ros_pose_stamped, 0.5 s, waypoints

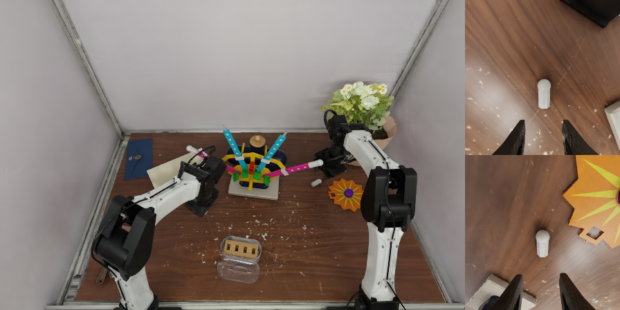R 460 -269 75, 9 12 -99, -86 -49 -14, 39. L 335 164 70, 24 11 -96, 80 -58 14, 40. Camera -126 46 885, 65 1 -76, 0 -100 -2
right_pose: {position: {x: 0.4598, y: -0.2694, z: 0.0753}, orientation: {x: -0.864, y: 0.497, z: -0.009, w: 0.077}}
right_gripper: {position: 0.0394}
left_pose: {position: {x: 0.3353, y: 0.1639, z: 0.0699}, orientation: {x: 0.879, y: 0.458, z: 0.135, w: 0.007}}
left_gripper: {position: 0.0401}

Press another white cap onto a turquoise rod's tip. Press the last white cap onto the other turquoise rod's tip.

right_pose: {position: {x: 0.4601, y: -0.2727, z: 0.0735}, orientation: {x: -0.862, y: 0.502, z: -0.012, w: 0.070}}
right_gripper: {position: 0.0398}
left_pose: {position: {x: 0.3355, y: 0.1625, z: 0.0709}, orientation: {x: 0.880, y: 0.456, z: 0.133, w: 0.008}}
left_gripper: {position: 0.0403}
